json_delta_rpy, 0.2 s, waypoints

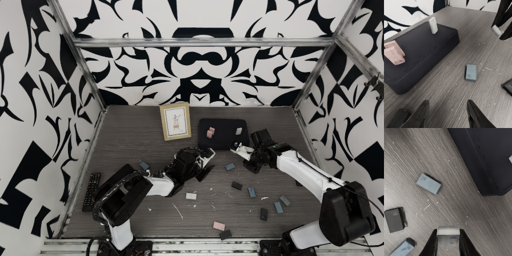R 330 -191 99, 39 14 -91, 80 -54 26, 23. L 333 -21 82, 58 -69 -44, -79 -60 -9, 46. Camera -112 65 900, 62 -1 -79, -1 -100 1

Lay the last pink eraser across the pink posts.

{"right": {"position": {"x": 27.2, "y": 6.8, "z": 29.0}, "rotation": {"roll": 10.1, "pitch": -8.3, "yaw": -6.6}, "grip": 0.14}, "left": {"position": {"x": -44.8, "y": -3.6, "z": 0.5}, "rotation": {"roll": 3.8, "pitch": 1.7, "yaw": -8.5}, "grip": 0.50}}
